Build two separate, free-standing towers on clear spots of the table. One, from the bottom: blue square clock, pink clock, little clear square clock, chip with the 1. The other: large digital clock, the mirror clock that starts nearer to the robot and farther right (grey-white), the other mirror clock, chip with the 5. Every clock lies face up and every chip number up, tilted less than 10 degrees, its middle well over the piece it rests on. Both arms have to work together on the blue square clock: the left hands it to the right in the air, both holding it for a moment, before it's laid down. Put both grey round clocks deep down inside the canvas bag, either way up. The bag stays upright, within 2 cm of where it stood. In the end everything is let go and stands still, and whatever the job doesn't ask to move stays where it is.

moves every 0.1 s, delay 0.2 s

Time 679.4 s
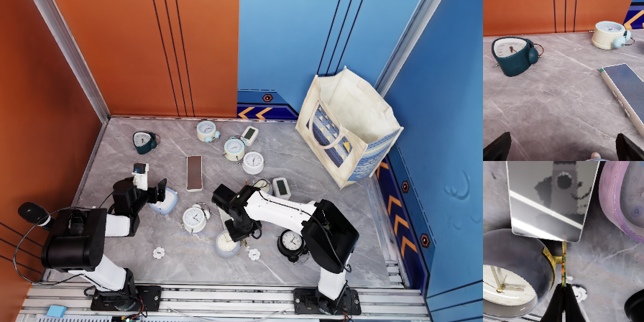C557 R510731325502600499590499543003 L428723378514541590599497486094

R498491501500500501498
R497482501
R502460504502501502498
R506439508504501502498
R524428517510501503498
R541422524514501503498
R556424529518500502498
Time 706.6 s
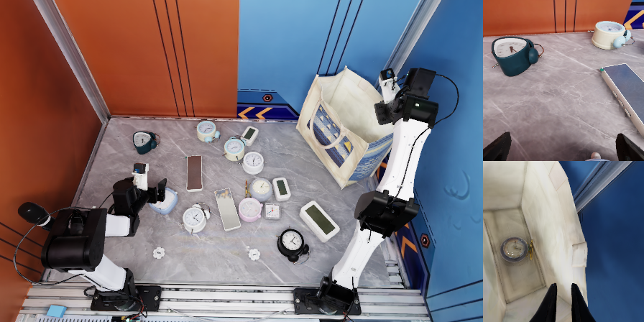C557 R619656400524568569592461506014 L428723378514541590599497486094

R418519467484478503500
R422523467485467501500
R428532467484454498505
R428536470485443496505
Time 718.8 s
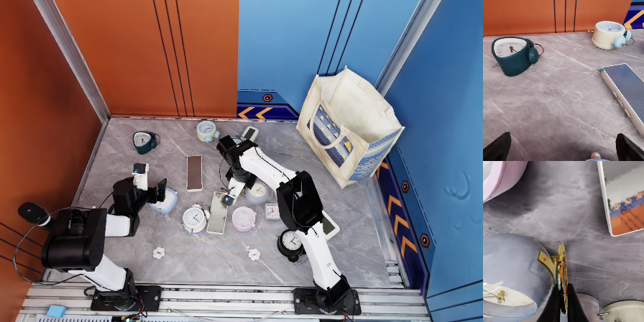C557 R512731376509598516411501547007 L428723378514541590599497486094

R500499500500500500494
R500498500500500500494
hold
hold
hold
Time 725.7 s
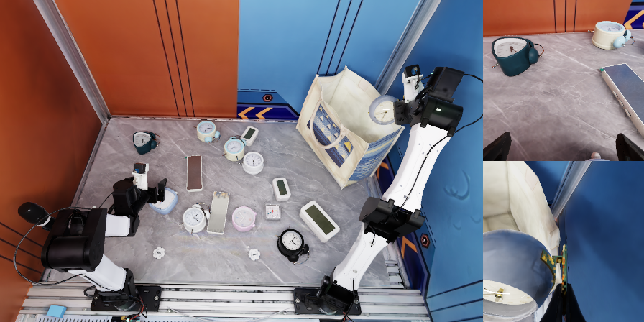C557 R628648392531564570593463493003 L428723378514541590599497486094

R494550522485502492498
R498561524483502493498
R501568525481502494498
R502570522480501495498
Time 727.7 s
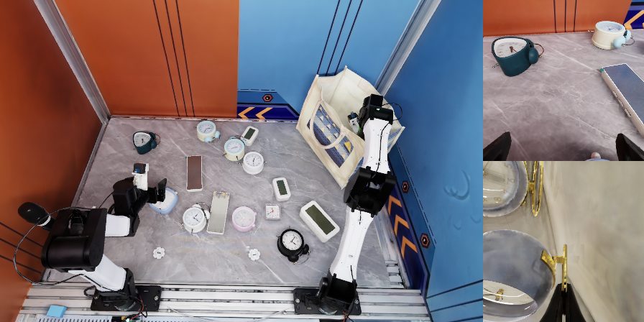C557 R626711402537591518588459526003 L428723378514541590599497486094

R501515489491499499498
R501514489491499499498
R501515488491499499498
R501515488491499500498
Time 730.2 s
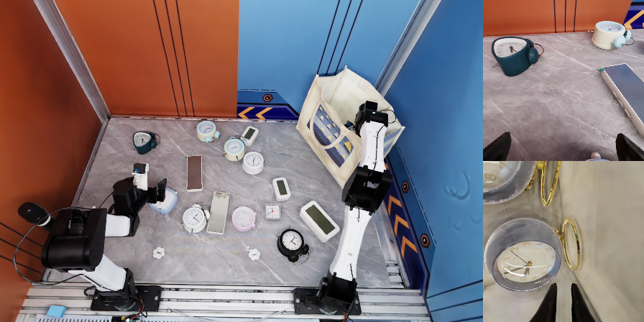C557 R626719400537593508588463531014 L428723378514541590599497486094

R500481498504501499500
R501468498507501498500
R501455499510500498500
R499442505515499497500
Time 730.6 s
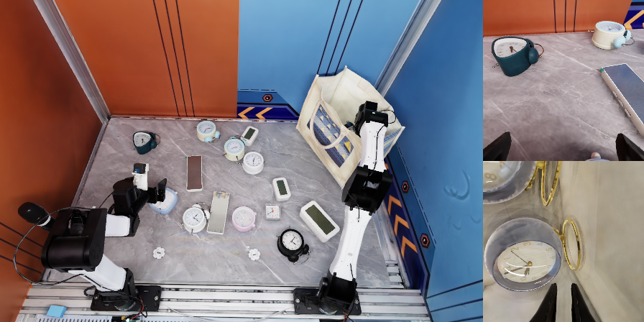C557 R626718399537593508588463531014 L428723378514541590599497486094

R497437508517498497500
R493436513521500498500
R489436518525502501500
R490430515529504503500
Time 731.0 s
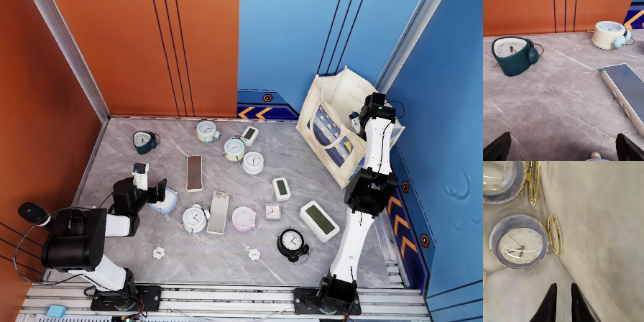C557 R626703400540590519586456526014 L428723378514541590599497486094

R489423512532505505500
R493416500531504506500
R497414491530502506500
R497421481526499508500
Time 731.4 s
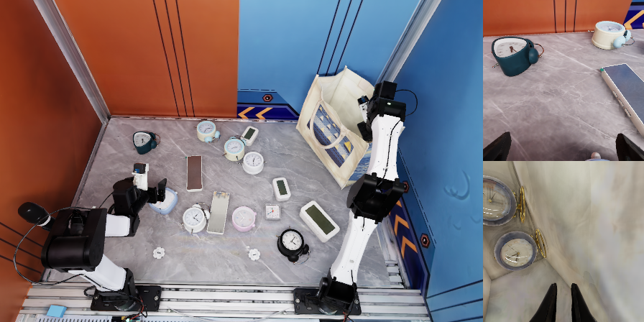C557 R625685402541583538586451512014 L428723378514541590599497486094

R499427473523498510500
R481452458512493511509
R462476444501487512509
R448497434492484511514
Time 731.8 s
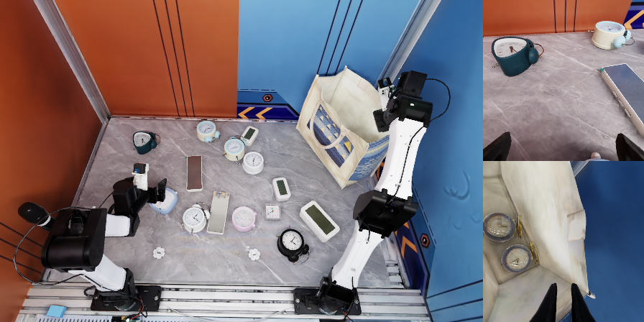C557 R625661393538573557589454500016 L428723378514541590599497486094

R445503434489483509510
R449518441487484508516
R451532449485484507511
R455551460483484506515
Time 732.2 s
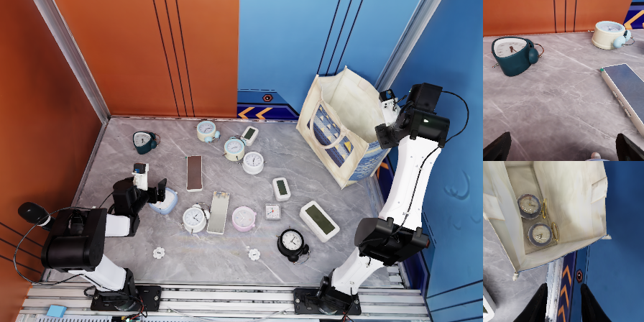C557 R613657372525579556592462512034 L428723378514541590599497486094

R459560468483485505510
R462565475483487505515
R465564480484488505510
R466563483485489504515
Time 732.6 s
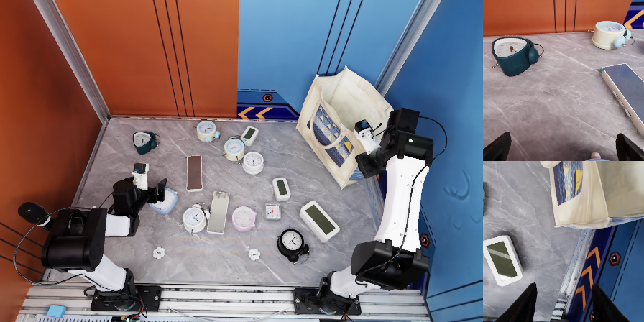C557 R600674356513591540591473532053 L428723378514541590599497486094

R467564482486490503510
R467564481486491503515
R469562481486493503510
R473553484487494502511
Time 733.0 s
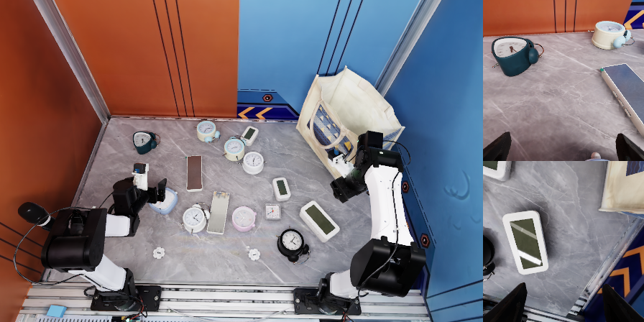C557 R589697347505598519587486547072 L428723378514541590599497486094

R476548486488496502506
R483536489490498501505
R487527490491499501500
R493513495495500501500
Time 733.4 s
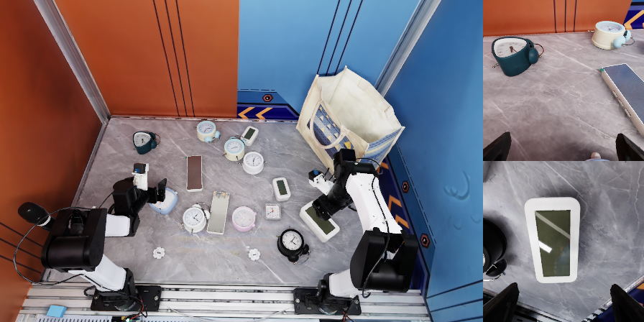C557 R581714341502600504583496556085 L428723378514541590599497486094

R495507498497501501500
R496504498498501501500
R496504497497501501500
R496504496497501501500
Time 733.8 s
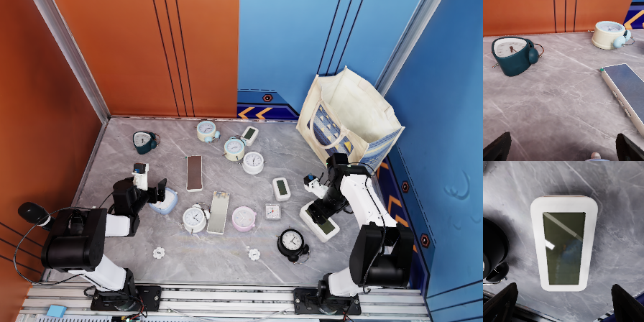C557 R579718340502600501582497557087 L428723378514541590599497486094

R496504496497501501500
R497504496497501501500
R498503497
R498501498
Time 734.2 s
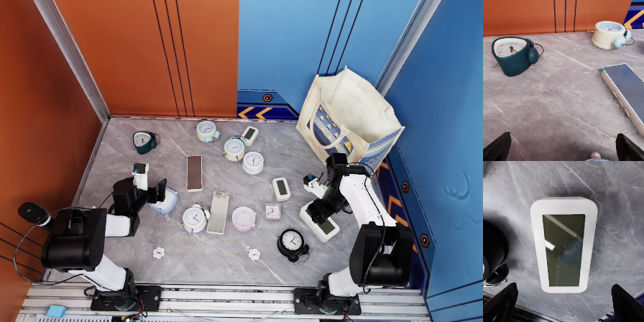C557 R579719340503600501582498557087 L428723378514541590599497486094

R498500498
R499500498
hold
hold
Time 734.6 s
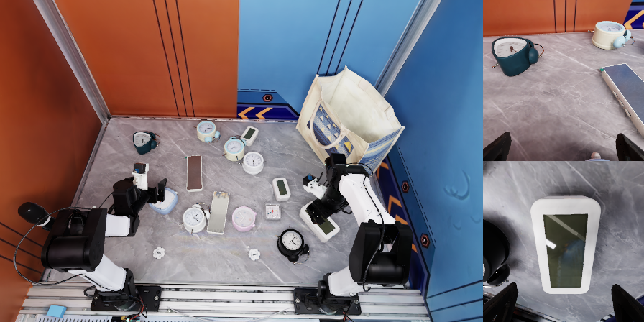C557 R578719340502600499583498556087 L428723378514541590599497486094

hold
hold
hold
hold
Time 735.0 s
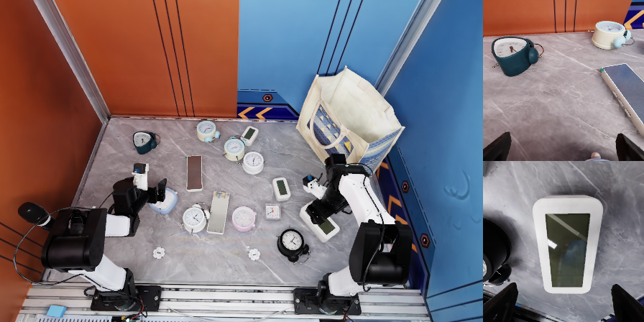C557 R578719339502600499583499556087 L428723378514541590599497486094

R501505505502499500500
R501510509504499500500
R501521512504498500500
R502530514504498500500
R502532512504498500500
R501530511504499500500
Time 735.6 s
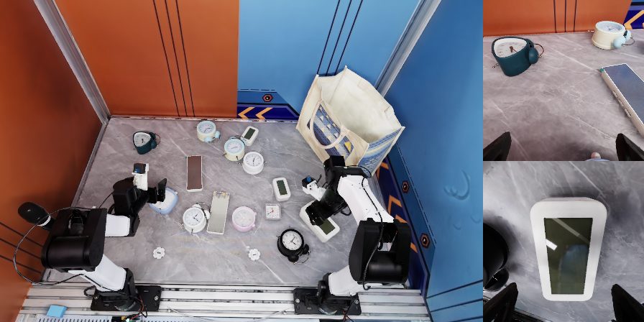C557 R578723340502600499582499557087 L428723378514541590599497486094

R501526510505499500500
R501525509504499500500
R501520506
R501515503501499500500
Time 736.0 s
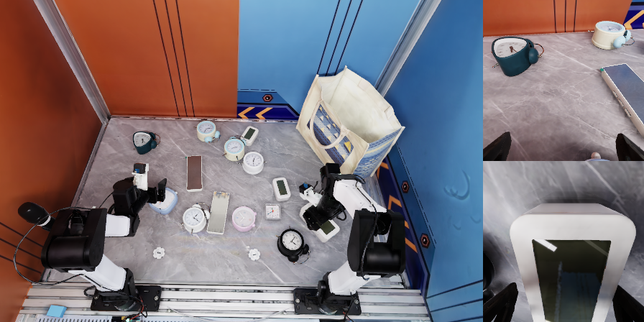C557 R578734339501600498582500557087 L428723378514541590599497486094

R501508505
R501504506
R501501505
R501500505
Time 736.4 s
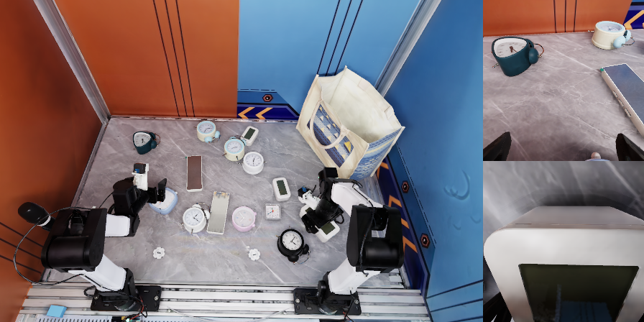C557 R578738339501600497582501557087 L428723378514541590599497486094

R501500504
R501500504
R501500503
hold
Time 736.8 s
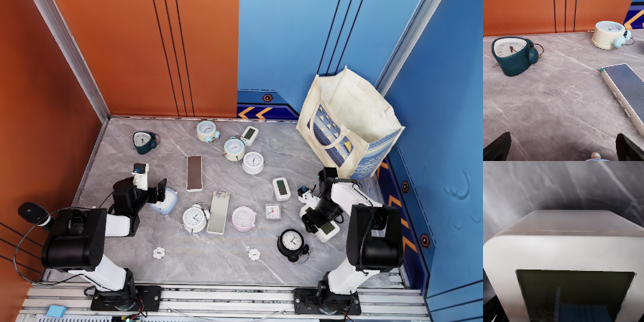C557 R578738340501600498582500558087 L428723378514541590599497486094

hold
hold
hold
R500500500500500500460
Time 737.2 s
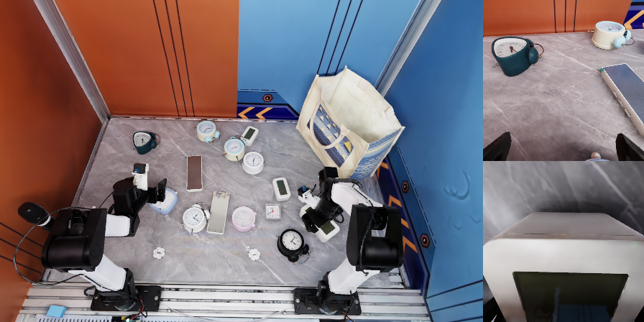C557 R578738340501600498581500558087 L428723378514541590599497486094

R500500500500500500460
R500500500500500500460
R500500499500500500460
R500500499500500500460
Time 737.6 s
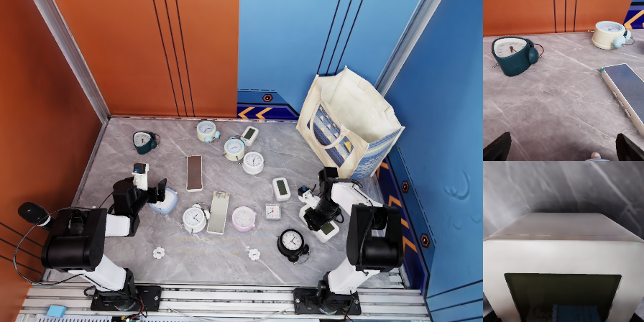C557 R578738340501600498581500558067 L428723378514541590599497486094

R500500499500500500460
R500490501501500500490
R500481503
R497457502502499500490
R494435503503498500490
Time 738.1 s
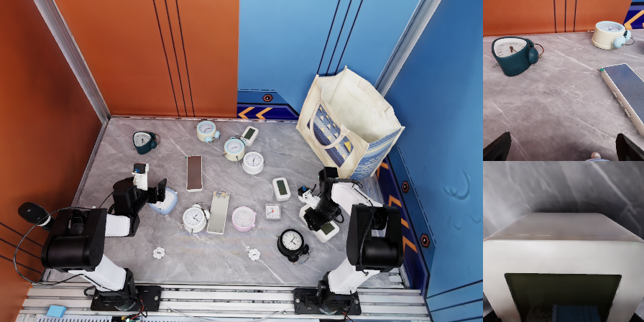C557 R578738340501600498581500558067 L428723378514541590599497486094

R473430492502494500490
R453439475498490500490
R431468462495486500490
R424488460496486499490
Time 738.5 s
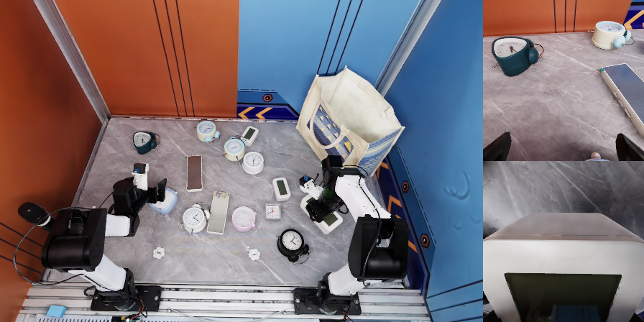C557 R574722342501600503579497561067 L428723378514541590599497486094

R423498465498485500490
R423502468500485500490
R425504469500484500490
R423506472501484500490
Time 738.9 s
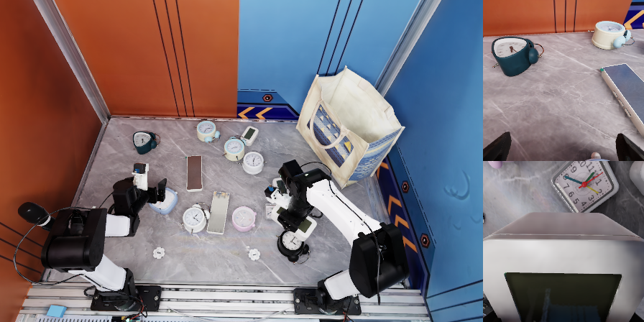C557 R548718331501600500561499580067 L428723378514541590599497486094

R420503477502483501490
R417500479503482503490
R417499479503481503490
R419500476502481502490
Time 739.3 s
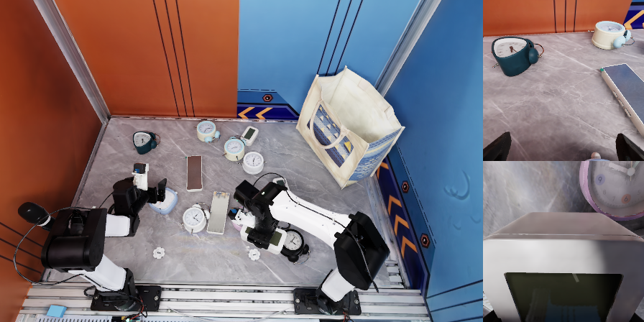C557 R524722320505600497538501592067 L428723378514541590599497486094

R418502476502480503490
R417503476502480503490
R431513480502484504490
R445523484502487504490
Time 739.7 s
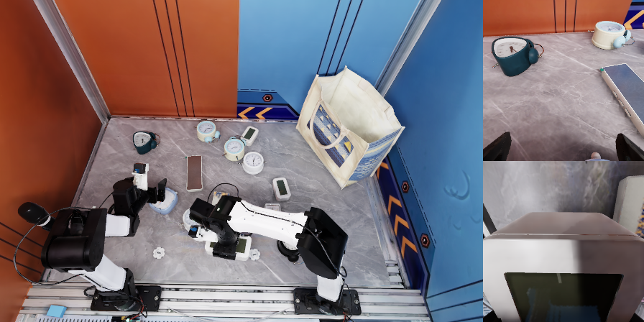C557 R496724313503600499514500599067 L428723378514541590599497486094

R473524491501493501490
R487520496501497500490
R492507500
R492499500502499502490
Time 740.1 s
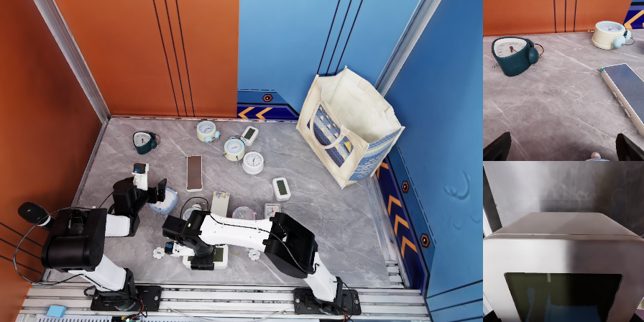C557 R482733308504600499502501600067 L428723378514541590599497486094

R495498499
R496498499
R496498499
R496498499
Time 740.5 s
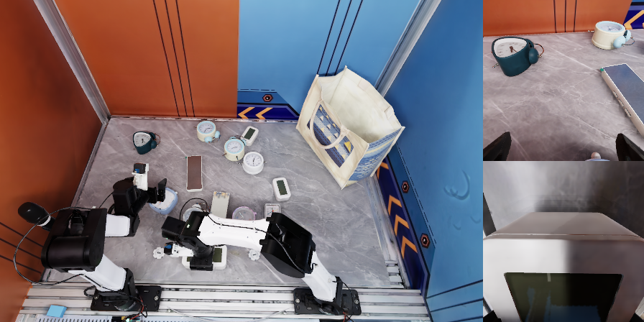C557 R481735308503600500501500600067 L428723378514541590599497486094

R496498499
R496498500
R497498501
R498498502
R499498501
hold
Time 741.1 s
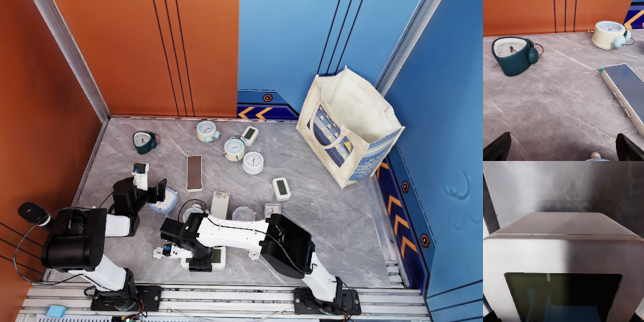C557 R480734307503600500500500600067 L428723378514541590599497486094

hold
hold
hold
R498503501500500501490
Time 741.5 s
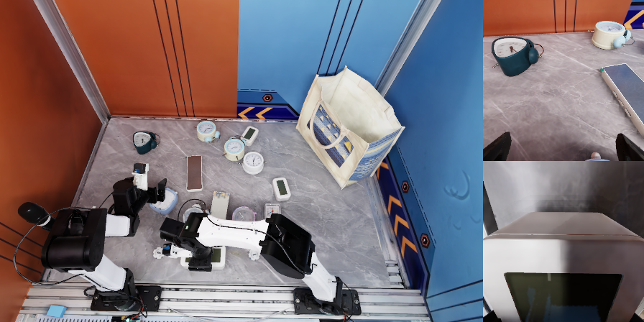C557 R480734308502600501500499600067 L428723378514541590599497486094

R497506501
R497511501
R499515500
R502516500
R506516498
R507513498
R506510498
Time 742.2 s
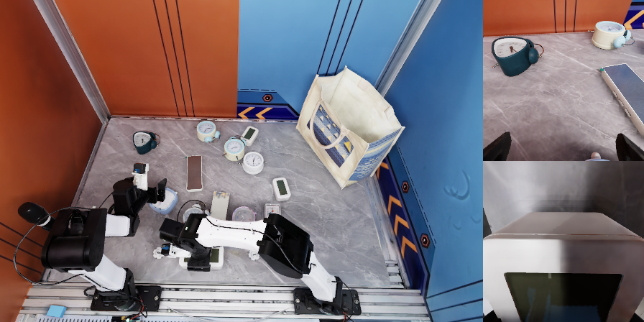C557 R479737308500600502500498600067 L428723378514541590599497486094

R505507499
R505506499
R506506498499500498528
R506506498499500498528
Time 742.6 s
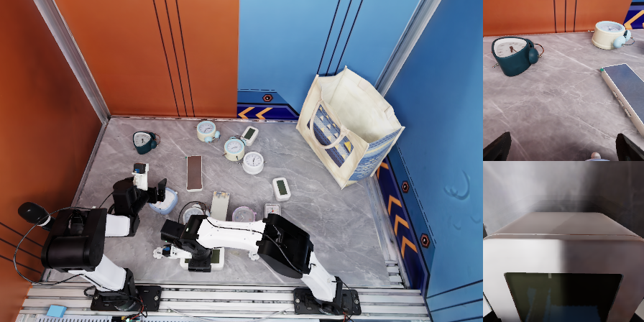C557 R479738308501600501500499600067 L428723378514541590599497486094

R504504499499500498524
R503503499
R502502500
R501502500
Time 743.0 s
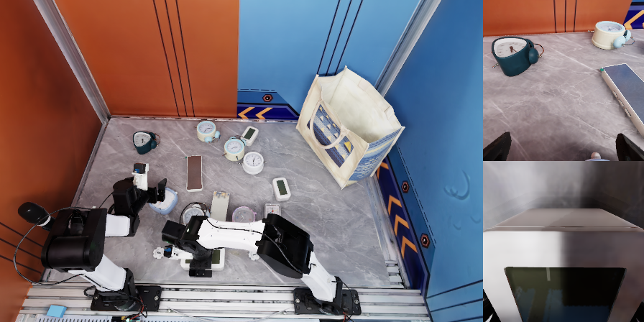C557 R480739308502600501500499600093 L428723378514541590599497486094

R499494500 L502510493490502501500
R498486501500500501500 L504519485480504502500
R497464501 L507516478467507505500
R497444501 L511509474458511507500
R501427507500504507500 L513504471452513510500
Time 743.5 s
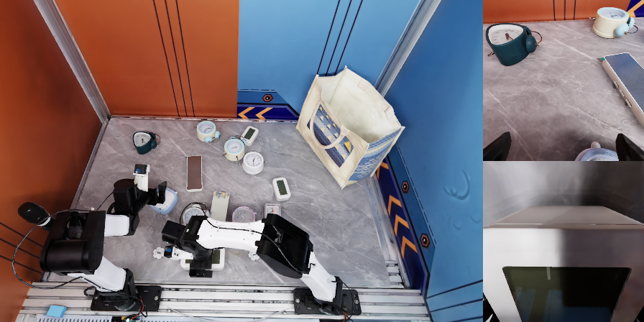C557 R481738308503600501500499600093 L429726376514550585599496486094

R510418512500507511500 L515509463446514512500
R508425529502516527500 L513516453442514515500
R499435547505524544500 L510520449440514517500
R499451558509529552500 L506518447440513520500
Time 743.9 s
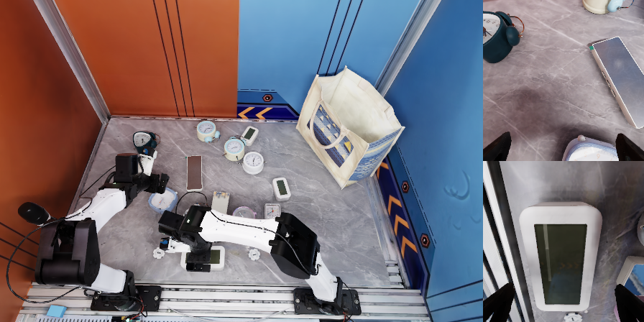C557 R480722310497600501503499600093 L433719379516576563597499475094

R493457562513530555500 L504511448442513521500
R489458561518528554500 L503505454449512521500
R489454561522527553500 L502501458455511520500
R491455554522524547500 L499501464466508516500
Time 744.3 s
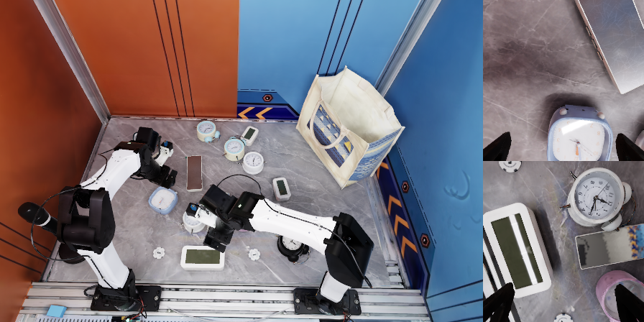C557 R490714324462591516534498594093 L439721375506598519593502462094

R493455549522521540500 L498500471474506512500
R493460539518516530500 L494500474482503508500
R495465529514511522500 L494499479487502505500
R494466520511507517500 L494500481490501504500
